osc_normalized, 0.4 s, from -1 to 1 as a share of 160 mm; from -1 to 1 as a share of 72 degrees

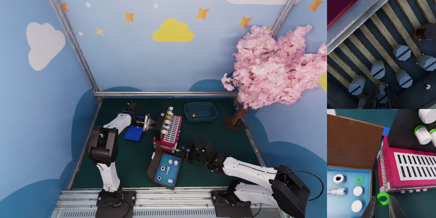R 218 -34 123, 46 70 -54, 89 -37 28, 20. L 343 79 198, -11 -98 -15, 77 -17 61, 15. Camera -131 65 903, 65 -1 -76, -1 -100 1

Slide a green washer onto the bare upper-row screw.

[0.192, 0.041, 0.113, 0.124, -0.117, 0.051, 0.72, 0.000, 0.000, 0.000, 0.000, 0.000, 0.000, 0.81]
